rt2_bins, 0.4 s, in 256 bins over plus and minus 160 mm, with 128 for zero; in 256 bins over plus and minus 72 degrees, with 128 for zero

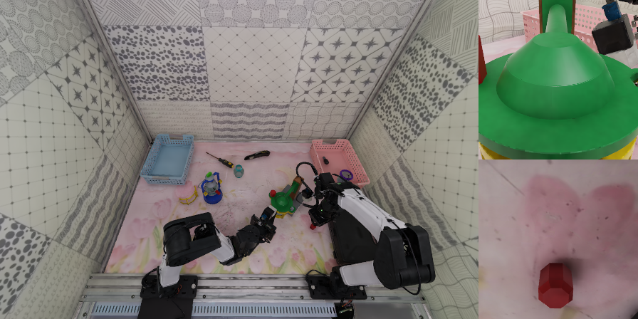R 227 -272 74, 0 -1 -100, 45 -89 1, 35. L 236 -86 121, 75 -66 -10, -66 -75 0, 4. Camera -112 59 886, 63 0 -77, 1 -100 1

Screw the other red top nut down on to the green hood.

0 128 127 128 128 128 128 160 128 128 128 128 128 128 255
